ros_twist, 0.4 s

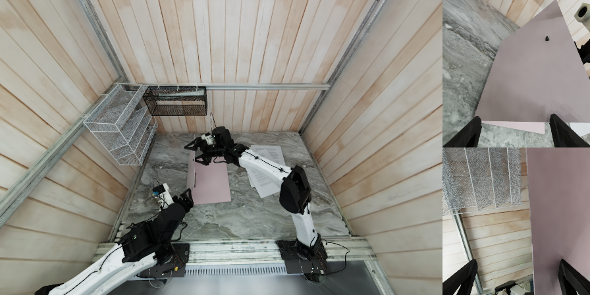R 371 196 247, 11 95 -31, -7 -30 -95, 90. L 195 227 184, 88 -10 -46, 18 -83 53, 75. Camera -50 62 802, 63 -1 -77, -2 -100 0

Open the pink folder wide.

right_twist: {linear: {x: 0.000, y: 0.000, z: 0.000}, angular: {x: 0.00, y: 0.01, z: -0.01}}
right_gripper: {position: 0.090}
left_twist: {linear: {x: -0.001, y: -0.001, z: 0.000}, angular: {x: -0.01, y: 0.00, z: -0.01}}
left_gripper: {position: 0.074}
